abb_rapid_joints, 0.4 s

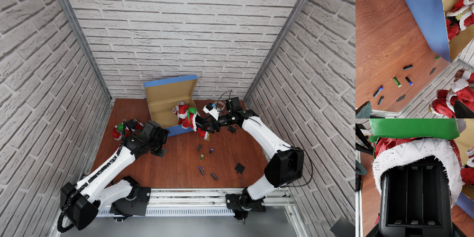R joints 19 95 83 -45 -48 -31, 334 -56 237, 9 82 -57, 92 -29 -27, 67. L joints -29 56 49 -41 8 -105, 234 141 194, 50 -46 -74, 78 -15 61, 93. Camera -135 83 886, 61 1 -79, 7 -100 4
T_ROB_R: MoveAbsJ [19.3,94.8,82.7,-45.3,-48.5,-30.9], vmax, fine, tool0;
T_ROB_R: g_MoveTo 67.1;
T_ROB_L: MoveAbsJ [-29.5,56.3,49.1,-41.2,8.4,-104.7], vmax, fine, tool0;
T_ROB_L: g_MoveTo 92.9;

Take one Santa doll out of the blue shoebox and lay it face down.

T_ROB_R: MoveAbsJ [27.1,87.5,69.5,-42.9,-42.9,-34.4], vmax, fine, tool0;
T_ROB_R: g_MoveTo 26.7;
T_ROB_L: MoveAbsJ [-17.7,61.6,54.1,-58.5,25.2,-95.9], vmax, fine, tool0;
T_ROB_L: g_MoveTo 93.1;
